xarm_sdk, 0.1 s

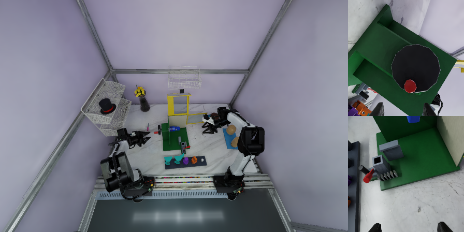R 330 -164 151, -5 78 -62, 97 -11 -21, 50. L 292 258 139, 53 -77 -35, 57 2 82, 37. Camera -126 80 892, 62 -2 -78, -2 -100 1
right.set_servo_cartesian([330.3, -164.3, 151.5, -161.3, -48.9, 69.3])
right.set_gripper_position(450)
left.set_servo_cartesian([292.2, 258.2, 138.9, 113.0, 26.6, 45.1])
left.set_gripper_position(335)

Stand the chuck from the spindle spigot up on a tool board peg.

right.set_servo_cartesian([340.7, -130.7, 158.3, -156.5, -59.6, 65.4])
right.set_gripper_position(446)
left.set_servo_cartesian([288.1, 255.9, 148.2, 110.7, 28.8, 43.6])
left.set_gripper_position(344)
